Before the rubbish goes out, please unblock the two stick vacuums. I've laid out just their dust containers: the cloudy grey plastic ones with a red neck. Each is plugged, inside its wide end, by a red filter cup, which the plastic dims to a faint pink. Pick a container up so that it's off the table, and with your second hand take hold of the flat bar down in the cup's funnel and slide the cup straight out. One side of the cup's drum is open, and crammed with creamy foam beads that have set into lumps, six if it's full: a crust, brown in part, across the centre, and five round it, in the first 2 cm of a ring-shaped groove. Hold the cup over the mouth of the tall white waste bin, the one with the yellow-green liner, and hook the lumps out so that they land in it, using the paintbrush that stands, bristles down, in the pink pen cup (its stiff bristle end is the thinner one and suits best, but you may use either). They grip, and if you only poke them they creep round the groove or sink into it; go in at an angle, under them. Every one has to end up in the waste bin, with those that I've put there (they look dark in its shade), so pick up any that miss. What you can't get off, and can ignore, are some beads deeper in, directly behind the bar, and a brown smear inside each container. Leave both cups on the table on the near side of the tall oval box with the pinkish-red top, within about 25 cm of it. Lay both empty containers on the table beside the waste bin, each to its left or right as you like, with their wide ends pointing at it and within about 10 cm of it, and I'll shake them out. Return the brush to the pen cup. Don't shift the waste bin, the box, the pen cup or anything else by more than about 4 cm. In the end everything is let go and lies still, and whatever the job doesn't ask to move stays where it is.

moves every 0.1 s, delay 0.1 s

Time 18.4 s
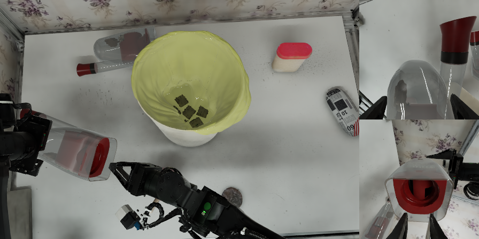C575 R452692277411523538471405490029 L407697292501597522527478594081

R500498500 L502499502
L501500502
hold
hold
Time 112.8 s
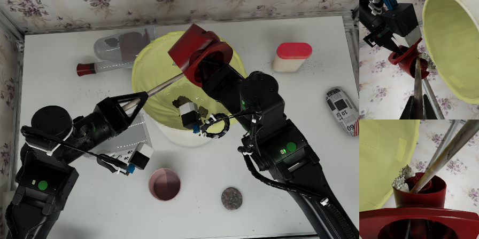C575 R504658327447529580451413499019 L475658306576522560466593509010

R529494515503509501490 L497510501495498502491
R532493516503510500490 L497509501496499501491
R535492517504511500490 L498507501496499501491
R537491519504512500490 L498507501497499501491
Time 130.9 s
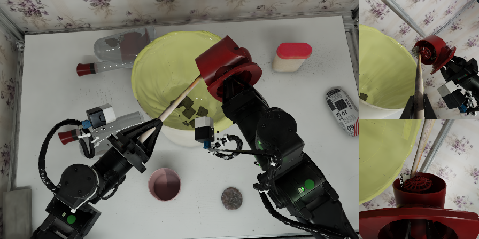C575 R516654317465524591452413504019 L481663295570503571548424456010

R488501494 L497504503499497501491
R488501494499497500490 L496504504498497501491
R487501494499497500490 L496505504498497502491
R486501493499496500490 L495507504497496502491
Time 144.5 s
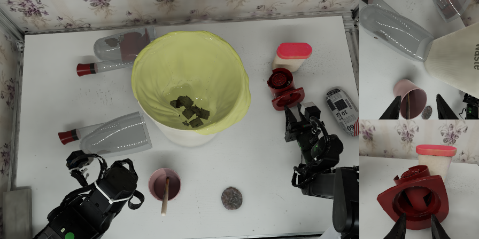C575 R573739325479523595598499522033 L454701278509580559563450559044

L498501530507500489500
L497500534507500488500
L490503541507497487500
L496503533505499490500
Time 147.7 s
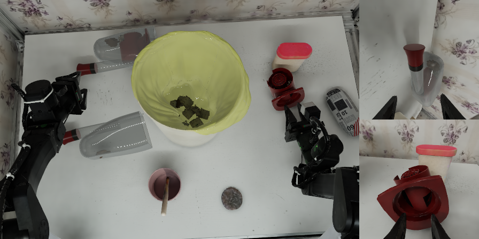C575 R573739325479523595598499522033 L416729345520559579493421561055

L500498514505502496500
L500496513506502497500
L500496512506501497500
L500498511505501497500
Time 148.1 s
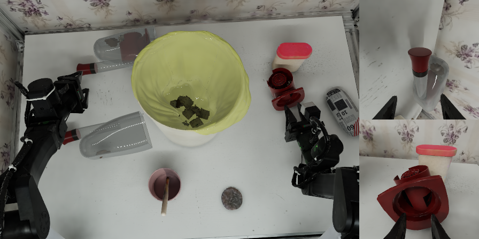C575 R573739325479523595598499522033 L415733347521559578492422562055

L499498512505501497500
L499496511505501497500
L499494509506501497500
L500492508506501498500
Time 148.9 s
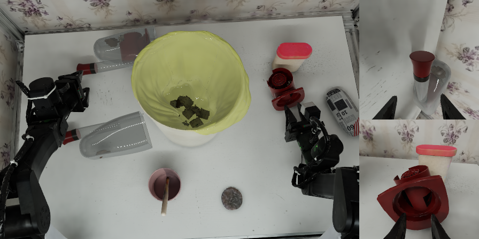C575 R573739325479523595598499522033 L415735349521559578490422562055

L501494505504501499500
L502496503
L501498501
hold
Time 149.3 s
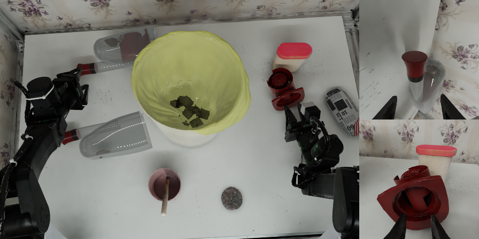C575 R573739325479523595598499522033 L415733350522555580490419558055

L501502499
L501502498
L501502498
L501502498
L501502498
L501502499
L500502499
L500502499
L500508504498501498500
L500513509498501496500
L501518515498501496500
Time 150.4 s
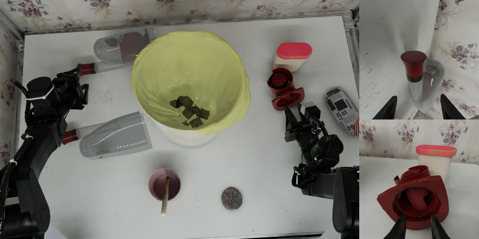C575 R573739325479523595598499522033 L415734351523555580489420559055

L501517520499500497500
L502511523
L504505524503500499500
L504500520503500499500
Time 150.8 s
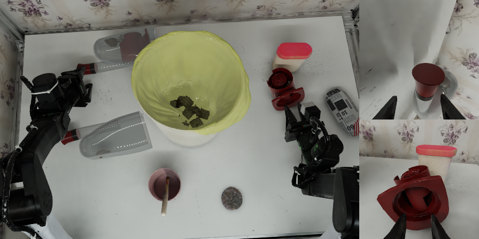C575 R573739325479523595598499522033 L415742355524558578487423562055

L504500517503500500500
L505500515
L505500515
L504501514
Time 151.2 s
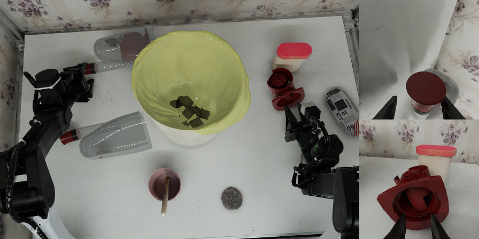C575 R573739325479523595598499522033 L416744359525557578486422561055

L502499511
L502499510
L502499510
L503500512
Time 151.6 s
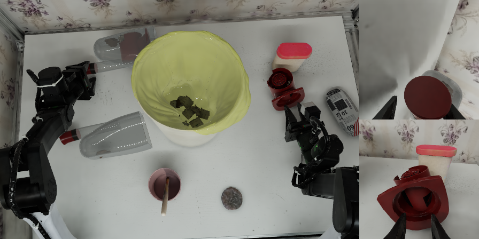C575 R573739325479523595598499522033 L417745361526557578486422561055

L503500511
L501499509
L500497507
L499496506
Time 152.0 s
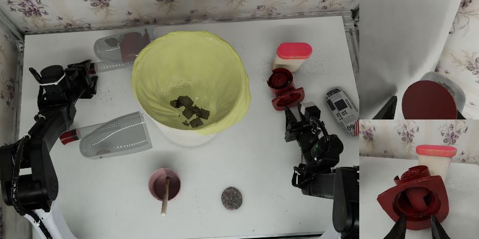C575 R573739325479523595598499522033 L418746363526557578487422561055

L499495506
L499496506
L499496505
L500498503
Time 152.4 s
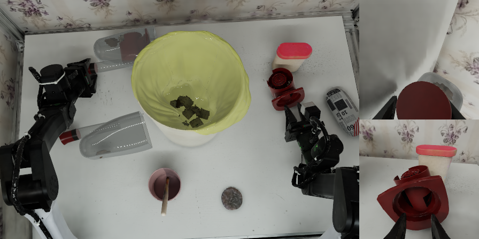C575 R573739325479523595598499522033 L417745364525556579487421560055

hold
hold
hold
L500500500500501500460
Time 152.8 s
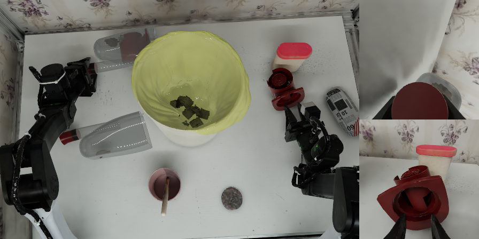C575 R573739325479523595598499522033 L417745364525556579487421560055

L500500500500501500460
L500500500500501500463
L500500500500501500462
L500500500500500500462
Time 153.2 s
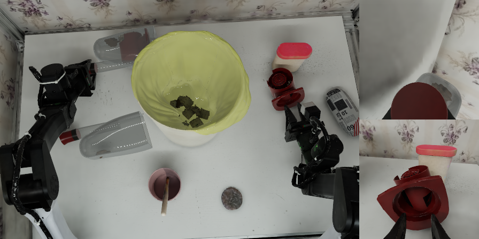C575 R573739325479523595598499522033 L417745364525556579487421560039

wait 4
L499494498499500500490
L499488496
L500478495
L501469493
L501456492
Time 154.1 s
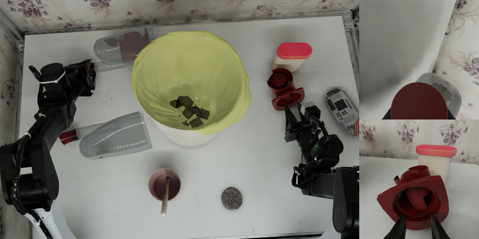C575 R573739325479523595598499522033 L417745364525557579487422561039

L500443493
L501445496504501500490
L502449501507502500490
L503451505510502499490
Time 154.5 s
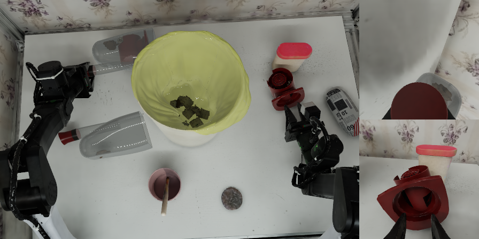C575 R573739325479523595598499522033 L417743361523563574487427567039

L503452507511502499490
L504452507511502499490
L504452507511502499490
L504453508511502498490
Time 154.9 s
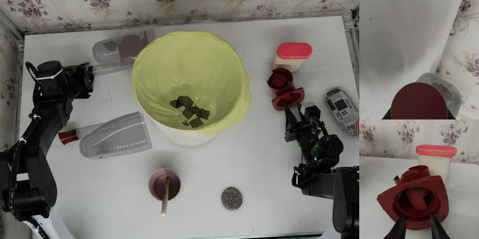C575 R573739325479523595598499522033 L417742360523564573487428568039

L503456509511502498490
L503464509510501498490
L504475508508502498490
L504488506505501498490
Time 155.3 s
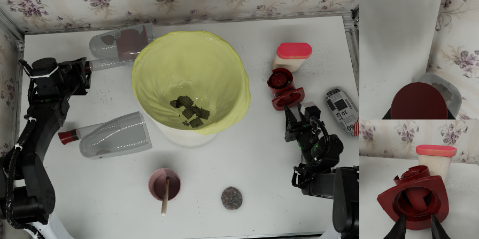C575 R573739325479523595598499522033 L417733361524559577488423563039

L502497504502501498490
L501501502
L500502501
L500503501
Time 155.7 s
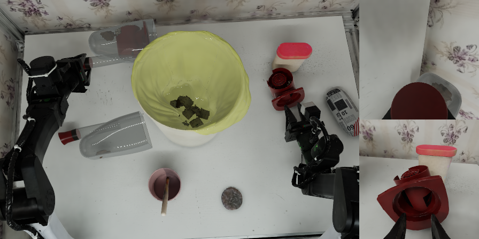C575 R573739325479523595598499522033 L418730362526556578488421560039

L500504501
L499504501
L499504500
L500504500
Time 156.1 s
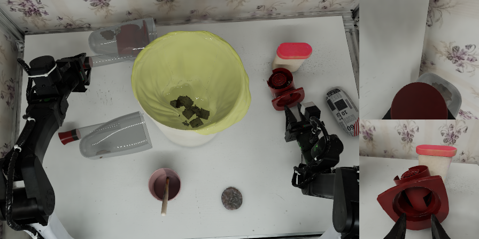C575 R573739325479523595598499522033 L418729362526556579488421560039

L500505500
L500505500
R492488494499496505500 L498493494498500499490
R483476487499493510500 L496480489497501498490
R474460482498489515500 L498458490498503494490
R468457479496487518500 L500436492501504490490
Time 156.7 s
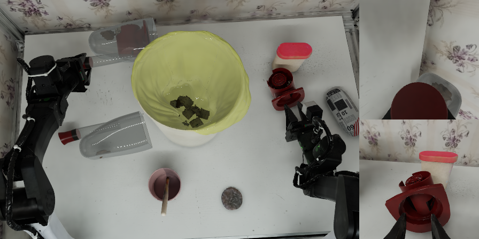C575 R571732324475520595597502525033 L418729362527557577487422562039

R464460481492485521500 L502415500506504488490
R472484486489488516500 L503429499506503490490
R470486489486487517500 L507431500507503490490
R468478492485486518500 L508438498506502490490
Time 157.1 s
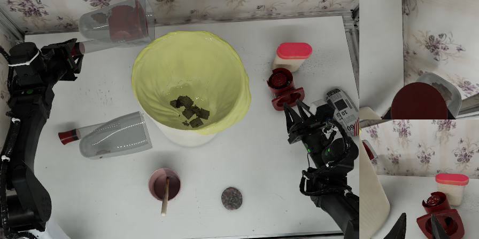C575 R564715320462515591592515536033 L418708365533548581482419556039

R464460492486485519500 L506436500506500490490
R462447491488485519500 L506427498510499490490
R462450489486485518500 L507418495513499490490
R463457486482485518500 L513415485516503491490
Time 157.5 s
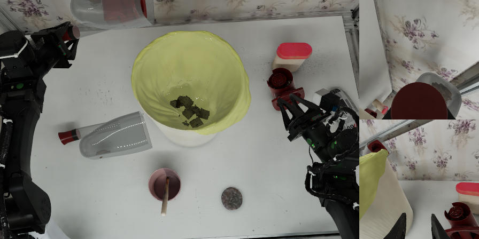C575 R555697318448513585583531546033 L419692368538538585474417549039

R464460484481486517500 L518411478518506491490
R473479487484490513495 L514430480515506494490
R472477486484490512495 L518436472517510497490
R469473486484489513500 L523442465518513499490
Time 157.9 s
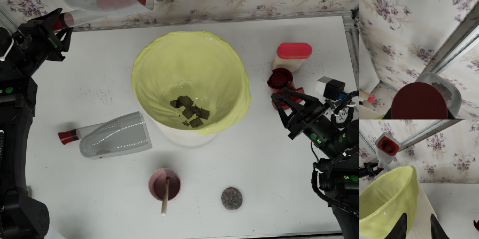C575 R547680314437512577572546552030 L423672364544523587469413539039

R466465488486489513500 L525455460516514502490
R466461489489489512500 L525465458515514504490
R468467490488490511500 L524474461514512506490
R478483494489493508500 L516487474510508506490
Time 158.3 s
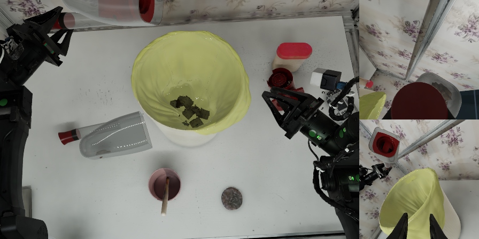C575 R538667311428512568561558554028 L430658354556509582474408528039

R477486495489493507500 L513495476509506507490
R473487496488492508500 L512500475509505507490
R467480496488490509500 L513504470509505508490
R463477497488489509500 L516503464511507509490
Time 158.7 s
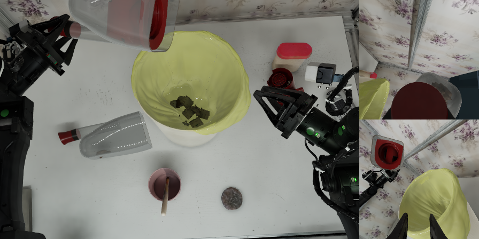C575 R531658308422511562552566554028 L436654346565504576481404521039

R463479497486490509500 L518501461513507510490
R462482497485490508500 L518502459513507510490
R461486499486491507500 L512503472509504507490
R461489502487492506500 L505506486505501505490
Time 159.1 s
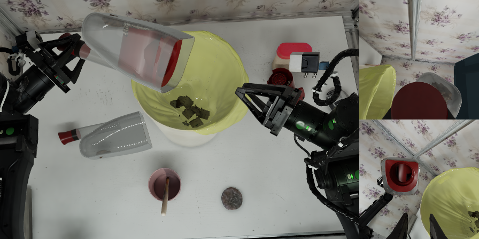C575 R519647306415508553541574554028 L442653334572500569491401510039

R463493505488493505500 L498510499500497502490
R474499507490496503500 L495516504497495501490
R478504510493498502500 L494518506495494501490
R480507511495499501500 L494518506494494501490
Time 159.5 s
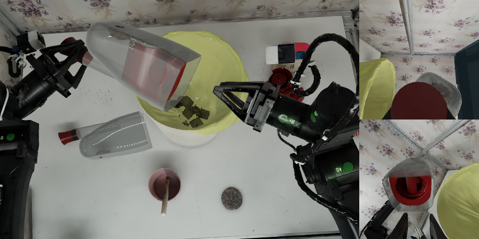C575 R509641305411508544532580551028 L444650331576498565494400503039

R479507513496500500500 L494515506495494500490
R481505513 L495510505495494500490
R484504512499501500500 L496506503496496500490
R486504511 L498501501
